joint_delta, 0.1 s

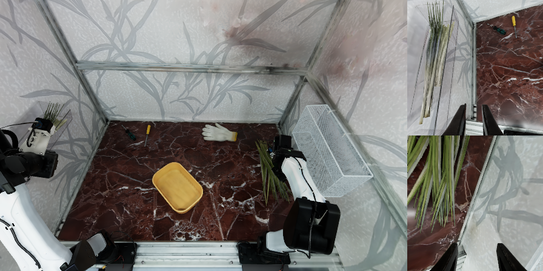R joints -10 83 63 -51 32 -38, 291 -448 161, 17 -57 -80, 33 -74 59, 44. L joints 37 66 109 -88 11 40, 195 412 415, 66 26 -71, 0 -94 -34, 21. Camera -109 -39 895, 64 -2 -77, 0 -100 3

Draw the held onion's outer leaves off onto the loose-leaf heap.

R501493503499498503501 L500505505499504496501
